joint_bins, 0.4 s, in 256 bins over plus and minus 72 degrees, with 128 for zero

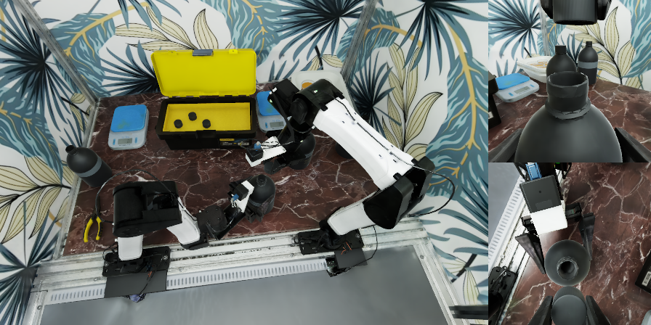R joints 30 78 85 -90 -25 -81, 163 -123 244, -15 42 -89, 92 39 3, 29. L joints -81 112 26 87 -29 2, 147 -95 133, 62 -79 2, -79 -62 1, 83. Camera -181 -28 852, 51 -4 -86, -10 -99 -2

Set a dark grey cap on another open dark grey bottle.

128 128 128 128 128 127 69 128 128 128 128 128 128 220
